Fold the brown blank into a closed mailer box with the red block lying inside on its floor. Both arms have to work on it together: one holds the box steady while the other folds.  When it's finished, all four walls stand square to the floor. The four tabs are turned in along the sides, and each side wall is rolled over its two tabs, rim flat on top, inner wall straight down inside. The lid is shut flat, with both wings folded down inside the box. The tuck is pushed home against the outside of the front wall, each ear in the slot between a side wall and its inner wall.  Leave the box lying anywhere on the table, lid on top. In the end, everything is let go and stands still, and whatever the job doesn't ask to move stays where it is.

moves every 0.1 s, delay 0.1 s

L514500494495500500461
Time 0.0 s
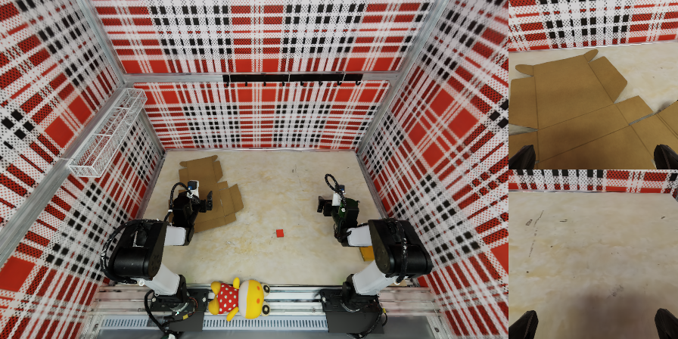C550 R590702379502541591600498499091 L442694381507531595600504491090

L527500487491499500461
L536497483489498500479
L534494483488496500500
L529497484486493501500
L526500484485492501500
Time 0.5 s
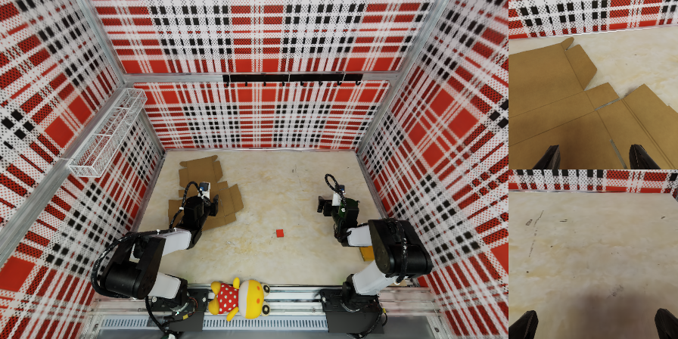C550 R590702379502541591600498499091 L457694374511543590599503486052

L527502482484492501500
L526502480484491501500
L525501481485491502500
L525499480485491502500
L525499480485491502500
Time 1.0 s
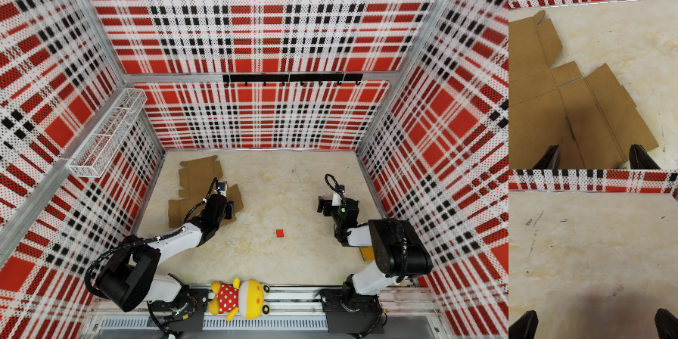C550 R590702379502541591600498499091 L474694367509559581599501488052

L524502480484492503500
L524506478483492504500
L524508477483492504500
L524506477484492504500
L524505477484492504500
